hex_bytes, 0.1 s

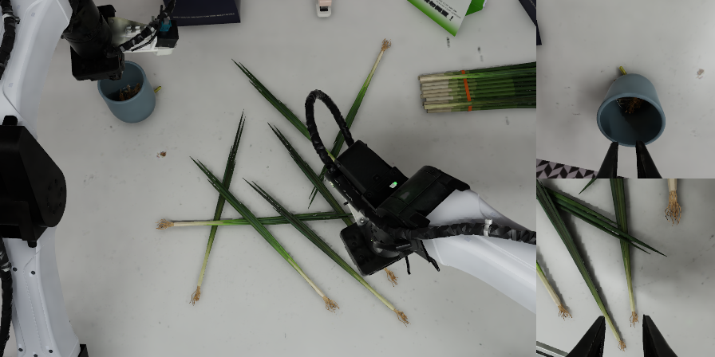R 103 813 203, -7 99 8, 89 2 46, 29. L -276 762 471, 1 100 10, 15 9 -98, 18. Camera 876, -5 93 35, 100 6 0

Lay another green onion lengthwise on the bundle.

7E27BA802817800780B038008008007F67FE800CDE
